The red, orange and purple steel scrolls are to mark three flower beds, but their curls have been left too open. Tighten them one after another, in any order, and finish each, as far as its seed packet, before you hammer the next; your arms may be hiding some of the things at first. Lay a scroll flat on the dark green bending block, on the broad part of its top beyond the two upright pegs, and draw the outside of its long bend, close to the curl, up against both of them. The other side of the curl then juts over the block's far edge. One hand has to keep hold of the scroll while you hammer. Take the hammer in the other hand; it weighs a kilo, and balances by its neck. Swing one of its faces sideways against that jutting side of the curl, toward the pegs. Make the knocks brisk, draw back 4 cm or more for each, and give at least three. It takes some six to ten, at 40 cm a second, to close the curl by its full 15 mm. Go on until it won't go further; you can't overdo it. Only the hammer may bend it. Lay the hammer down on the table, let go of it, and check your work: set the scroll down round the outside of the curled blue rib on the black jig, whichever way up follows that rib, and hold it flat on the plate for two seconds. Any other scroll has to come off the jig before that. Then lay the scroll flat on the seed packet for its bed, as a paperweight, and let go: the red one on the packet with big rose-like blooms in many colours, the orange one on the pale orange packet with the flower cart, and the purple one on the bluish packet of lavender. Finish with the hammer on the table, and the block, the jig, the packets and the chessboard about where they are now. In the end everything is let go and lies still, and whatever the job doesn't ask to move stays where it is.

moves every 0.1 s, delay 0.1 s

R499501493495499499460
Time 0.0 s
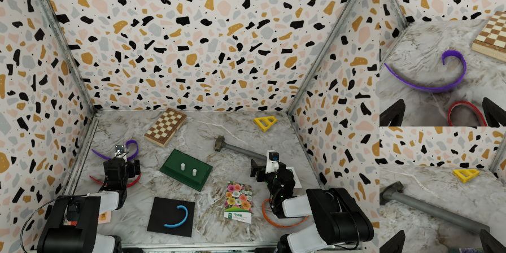C549 R589701376498524597600497503095 L434702374484545588599507514096

R499502485490498498460
R498502471481495496461
R497507461474493494482
R495518449462491492491
R496529439453490491500
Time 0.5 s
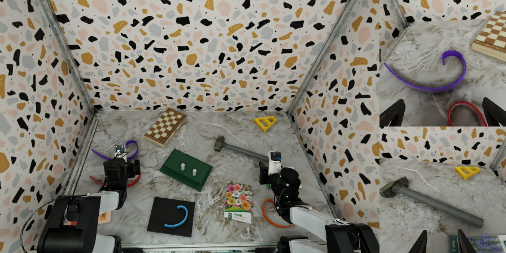C549 R589696369495533594600494507039 L434702374484545588599507514096

R496537429446489490500
R496539420443488489500
R496536414443487489500
R496531411444487489500
R495525412446487490500
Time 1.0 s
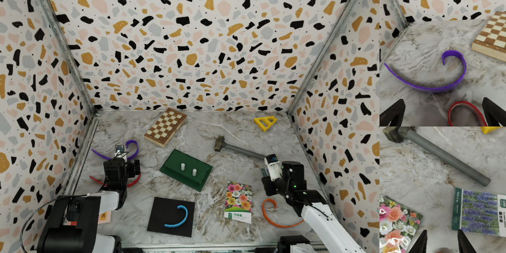C549 R588700348493577563597490522039 L434702374484545588599507514096

R497520413448488490500
R500518422455490490500
R502517431461491491500
R504517451473494493500
R504516470484497495500
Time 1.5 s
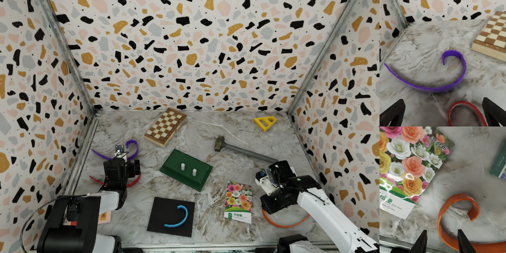C549 R585709321497599510592499540039 L434702374484545588599507514096

R504510482492498497500
R504507487494499498500
R503503490496499498500
R503502491496499498500
R503502491496499498500
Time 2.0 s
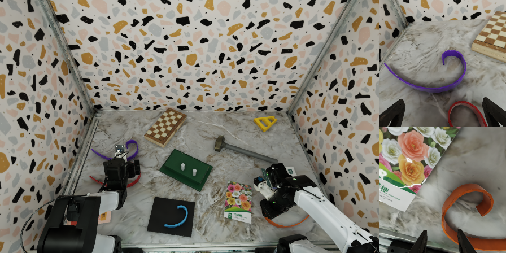C549 R586710319498600506591500541039 L434702374484545588599507514096

R503502491496499498500
R503502492497499499500
R502502493497499499500
R501501494
R501500497
hold
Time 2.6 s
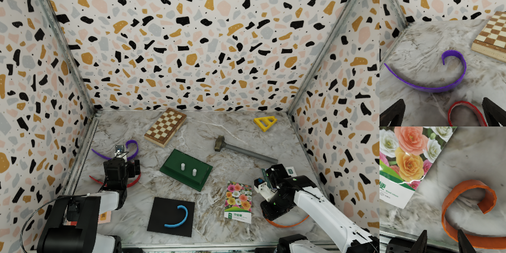C549 R586711318499600504591499541039 L434702374484545588599507514096

hold
hold
hold
R500507500 L506497498496500496460
R500513500500499500500 L511494496492501492460
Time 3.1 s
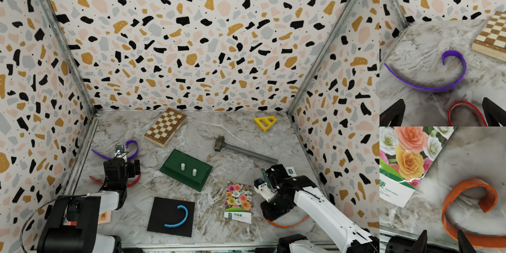C549 R586711317499600503591500542039 L434703374484545588599507514086

R500520501 L520486494487501486468
R499522504502498500500 L526479494484501481488
R498520507503499500500 L531483489479501477494
R498516509504499500500 L532492482473501476500
R498509510504499501500 L533499476470502475500
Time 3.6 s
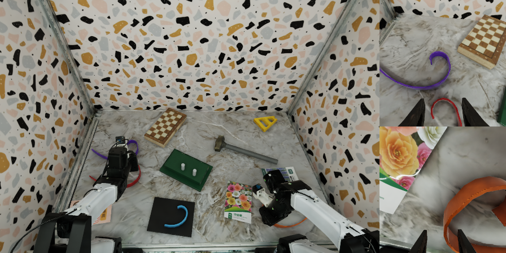C549 R587719314500600500590500543039 L441694374495557582599492512045

R498504510504500501500 L534498474469502475500
R498501508503500501500 L535496474469502474500
R499501506 L536494474469502474500
R499501505 L536494474469502474500
R499500505 L537493473470502474500
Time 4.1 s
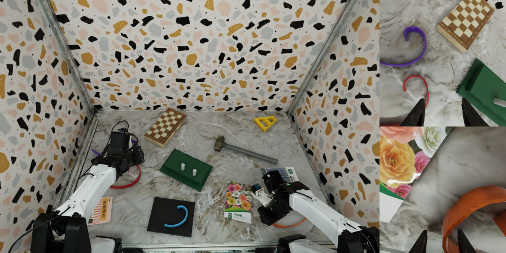C549 R587720316500600502590499544039 L453688370517577561593467516045

R499500504502500500462 L538490473470502474500
R499500503501500500462 L538487473470502474500
R499500502501500500483 L538485474471502474500
L538483474471502474500
L538482473471503474500
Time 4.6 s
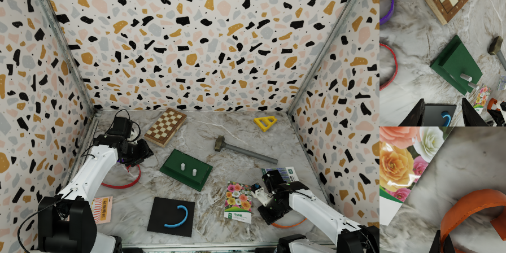C549 R587721317500600503590499544005 L465682365542583536580447528045

L539480474471503474500
R500490500 L539478474471503473500
R500480500 L539477474471502473500
R499463501 L538476475471502473500
R499448503 L538474476471502473500
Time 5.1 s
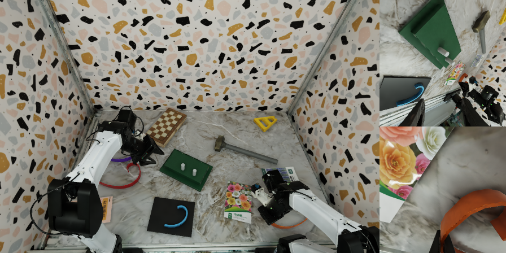C549 R586718317499600502590500544005 L479675359568572508562436545045

R494438510505503503496 L539474477472502474500
R491437511506504505496 L540474478473502474500
R480443522510508511496 L542477479474502476500
R471449533514511516496 L543479480476501477500
R463451543518514520496 L537485485481500482500
